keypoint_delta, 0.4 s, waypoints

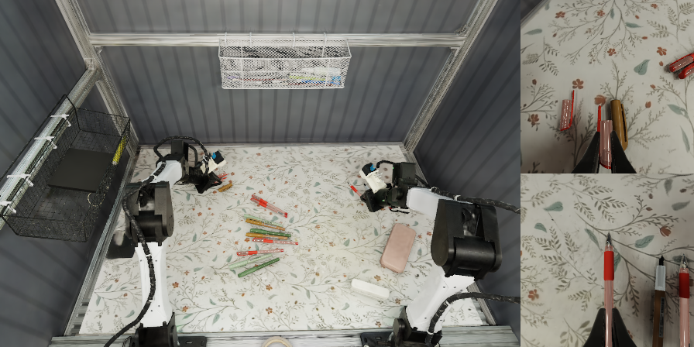R 359 831 586, -31 78 54, 89 3 46, 8. L -163 837 667, 64 69 33, 46 0 -89, 12. Camera 877, -1 77 64, 100 1 0

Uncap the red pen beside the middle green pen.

R517534504529492529518490516 L494528501494497516503498494
